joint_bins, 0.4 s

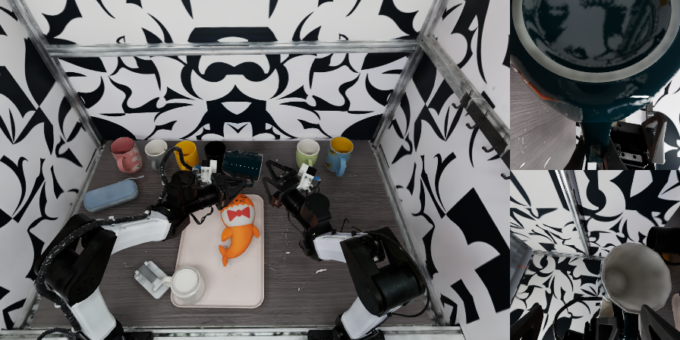R joints 20 94 33 70 -18 90, 396 -107 237, 78 61 16, 15 6 -99, 93. L joints -32 103 55 41 28 -81, 387 -33 200, 48 -87 -13, -2 -15 99, 15. Camera -118 -64 897, 62 -1 -78, -1 -100 0

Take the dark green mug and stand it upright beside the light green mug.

128 129 128 128 129 128 255 128 129 129 131 128 129 0
